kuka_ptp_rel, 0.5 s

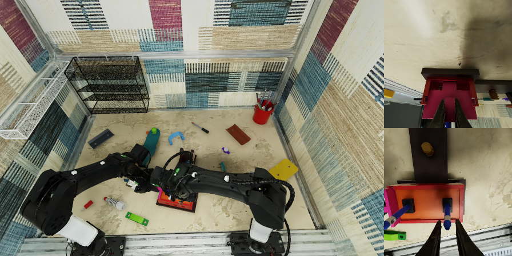R joints 66 96 74 -64 15 79, 168 -34 112, 24 -5 -97, -24 -97 -1, 22. L joints -29 90 51 -41 30 -109, 209 92 64, -13 -51 -85, 97 -22 -1, 11. Camera -122 -65 881, 63 0 -77, -3 -100 -2

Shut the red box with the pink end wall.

R: GRIP(21.7)
L: PTP_REL {A1 0.08, A2 1.24, A3 -1.73, A4 2.95, A5 0.01, A6 0.08}
L: GRIP(0.0)
